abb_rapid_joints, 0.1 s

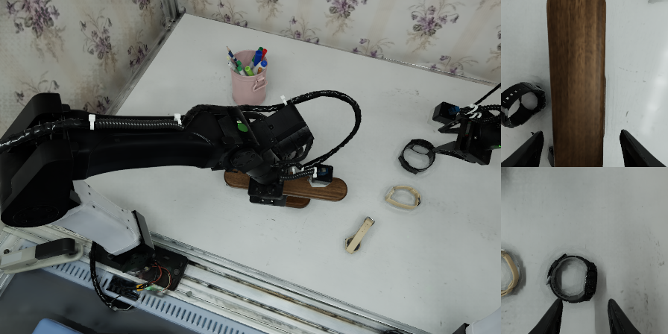R joints -3 113 88 -50 -32 -91, 428 -229 104, 26 53 -81, 96 -2 29, 44. L joints -48 82 55 -39 -1 35, 224 68 91, 29 -26 -92, -95 -18 -25, 74. Camera -100 14 714, 47 17 -87, 33 -94 -1
T_ROB_R: MoveAbsJ [-3.4,113.5,88.3,-49.8,-31.8,-90.9], vmax, fine, tool0;
T_ROB_R: g_MoveTo 43.7;
T_ROB_L: MoveAbsJ [-47.8,82.2,54.6,-38.8,-1.3,35.2], vmax, fine, tool0;
T_ROB_L: g_MoveTo 74.3;

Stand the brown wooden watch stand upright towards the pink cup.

T_ROB_R: MoveAbsJ [-4.0,112.3,89.4,-52.2,-32.3,-92.0], vmax, fine, tool0;
T_ROB_R: g_MoveTo 44.0;
T_ROB_L: MoveAbsJ [-46.6,83.1,53.2,-36.2,-0.5,36.4], vmax, fine, tool0;
